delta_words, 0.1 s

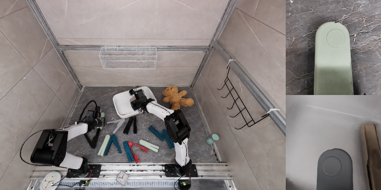R -64 769 561, -42 72 55, 79 0 61, 30. L -334 861 452, 0 82 57, 100 1 0, 57. Camera 884, 1 76 65, 100 -1 0

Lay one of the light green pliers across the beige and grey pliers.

R left 19 down 4 away 34 tipnear 2 ccw 3 tipright 2 close 15 L left 2 down 5 near 4 tipaway 0 close 1
